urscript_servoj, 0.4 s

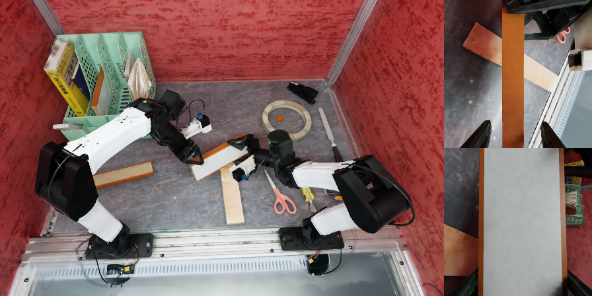R joints 28 80 22 34 -31 -89, 277 -67 123, 46 81 -37, 36 21 91, 74. L joints -31 92 75 -60 34 19, 232 56 166, -14 -56 -82, -77 -45 44, 50. Camera -164 -1 848, 53 -3 -85, -4 -100 1
servoj([0.4810, 1.4041, 0.3918, 0.5885, -0.5455, -1.5604]) # right
rq_move(46) # right
servoj([-0.5342, 1.6131, 1.3030, -1.0502, 0.5933, 0.3298]) # left
rq_move(115) # left

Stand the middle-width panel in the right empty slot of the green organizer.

servoj([0.4810, 1.4044, 0.3918, 0.5854, -0.5427, -1.5604]) # right
rq_move(162) # right
servoj([-0.5616, 1.6181, 1.2613, -0.9638, 0.5739, 0.2893]) # left
